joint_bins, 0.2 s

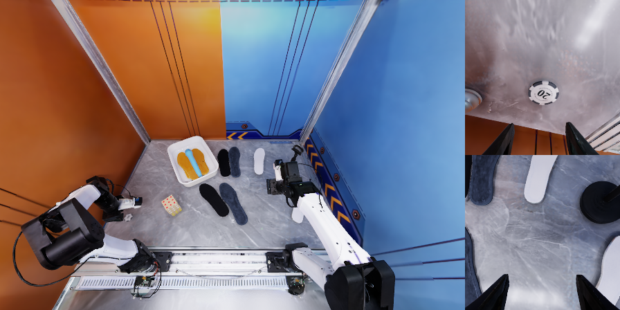R joints 7 66 49 -39 1 1, 294 -269 152, 56 5 -83, 10 -100 0, 68. L joints 40 90 53 -50 -8 109, 188 490 53, -4 14 -99, -93 -38 -2, 55. Camera -61 -64 788, 65 0 -76, 0 -100 -1

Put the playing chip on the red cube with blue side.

128 128 128 128 128 128 190 128 127 128 128 128 129 155
